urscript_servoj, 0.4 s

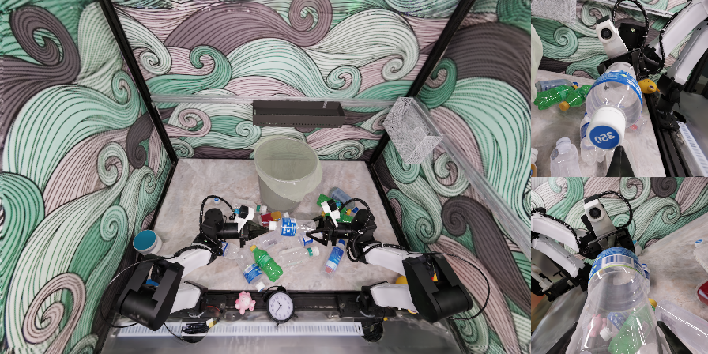R joints 14 76 18 56 -74 30, 208 -85 209, 3 100 0, 85 -3 -52, 59. L joints -19 73 19 50 68 -6, 202 66 211, 4 -100 -3, -98 -5 17, 0. Camera -142 84 913, 64 -2 -77, 0 -100 2
servoj([0.2461, 1.3279, 0.3145, 0.9787, -1.2949, 0.5300]) # right
rq_move(95) # right
servoj([-0.3246, 1.2732, 0.3304, 0.8729, 1.1817, -0.1133]) # left
rq_move(255) # left

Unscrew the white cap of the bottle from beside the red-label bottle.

servoj([0.2678, 1.3235, 0.3213, 0.9771, -1.3016, 0.5222]) # right
rq_move(206) # right
servoj([-0.2863, 1.2456, 0.3398, 0.8393, 1.2485, -1.2422]) # left
